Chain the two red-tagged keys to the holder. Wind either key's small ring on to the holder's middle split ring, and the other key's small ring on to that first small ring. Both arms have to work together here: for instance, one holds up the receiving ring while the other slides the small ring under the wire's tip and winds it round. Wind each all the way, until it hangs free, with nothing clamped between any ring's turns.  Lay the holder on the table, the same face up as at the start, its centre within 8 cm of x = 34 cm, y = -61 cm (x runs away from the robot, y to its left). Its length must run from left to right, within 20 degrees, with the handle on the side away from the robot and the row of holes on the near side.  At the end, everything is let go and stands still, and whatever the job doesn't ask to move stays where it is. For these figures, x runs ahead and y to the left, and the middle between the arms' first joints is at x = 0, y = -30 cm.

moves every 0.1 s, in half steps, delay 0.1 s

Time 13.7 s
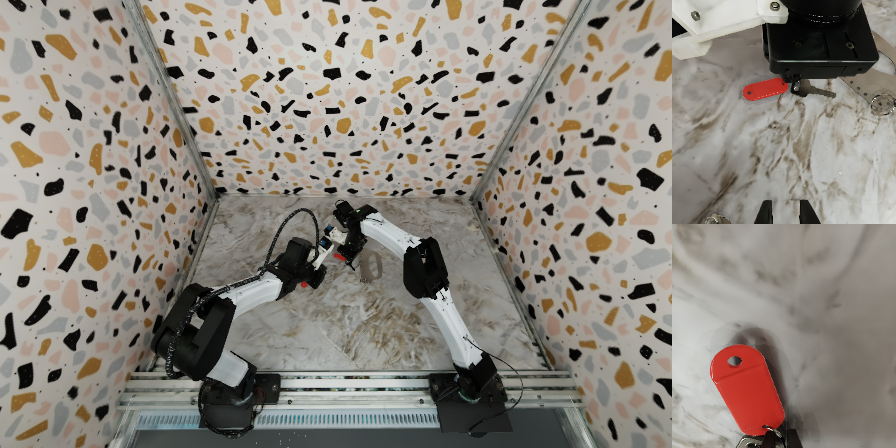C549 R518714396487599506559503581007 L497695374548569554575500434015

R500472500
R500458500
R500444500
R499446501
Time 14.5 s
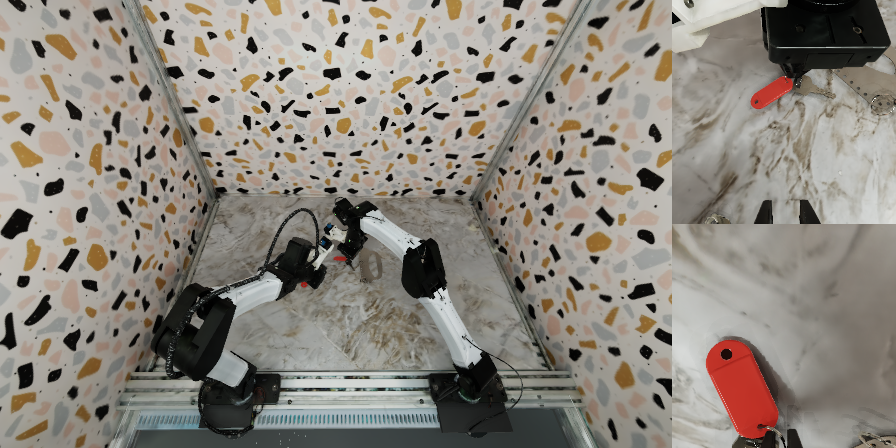C549 R519711396489599503559504581007 L497695374548569554575500434015

R496466504506500505500
R495468506506500505500
R496474504504500504500
R496474504504500504500
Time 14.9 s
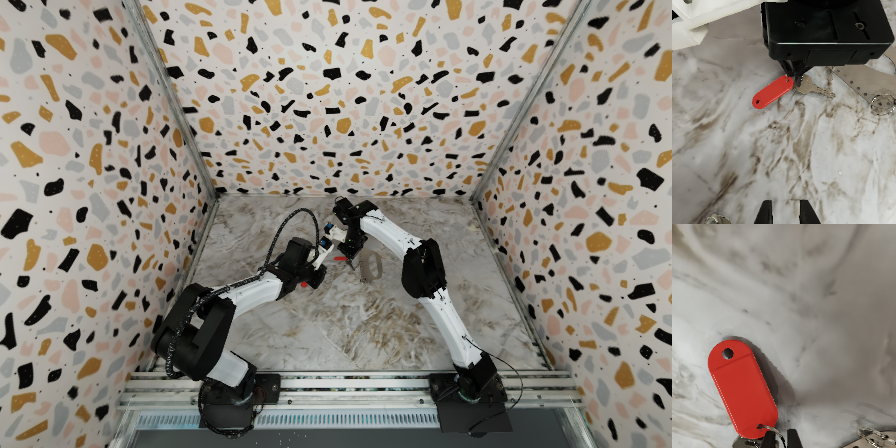C549 R519711396489599504559503581007 L497695374548569554575500434015

R496474504504500504500
R496476504504500504500
R497478503
R497480503
R499486501
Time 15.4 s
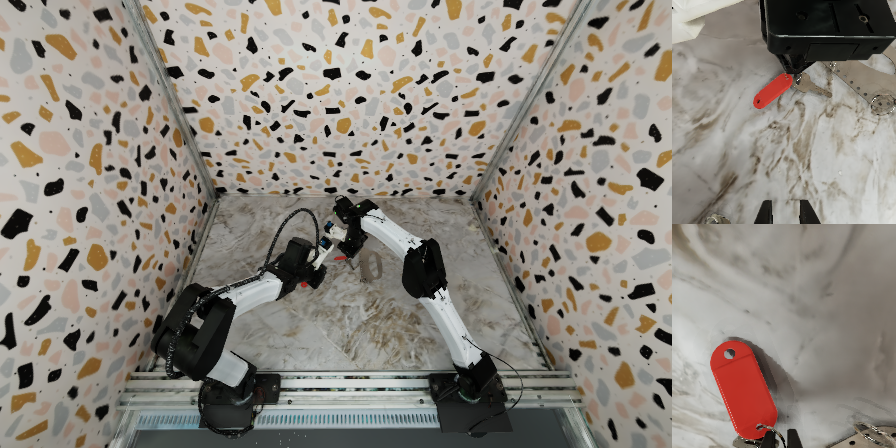C549 R518708396488599505559503581007 L497695374548569554575500434015

hold
R500506500
R501510499
R500510500
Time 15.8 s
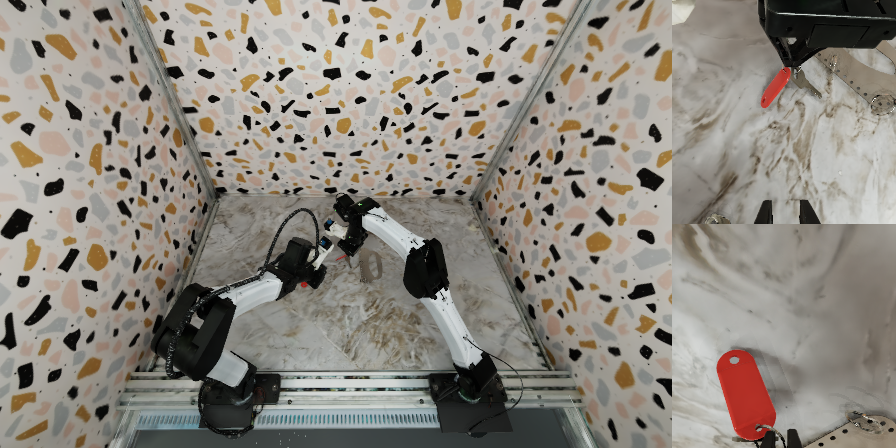C549 R518706396487599506559502581007 L497695374548569554575500434015

R500510500
R500508500
R500508500
R500508500
R500508500
R500508500
R500508500
R498490496500496503500 L500490494497496497500
R497474492501494508500 L502480489494490495500
R493456486503490518500 L503470484490484494500
R488438481506484527500 L505462483488480492500
R479418479509480538500 L502460483488478492500
R472410486514476547500 L496468480485476492500
